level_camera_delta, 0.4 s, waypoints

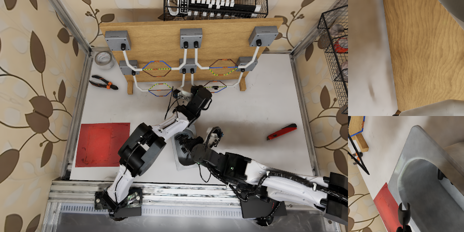R 44 747 142, -52 65 55, 42 76 -50, 1. L 118 802 407, 25 50 83, -1 -86 52, 10. Camera 886, -1 95 32, 100 1 0

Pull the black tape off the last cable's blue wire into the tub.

R506500500501502497499 L500500500500500500490
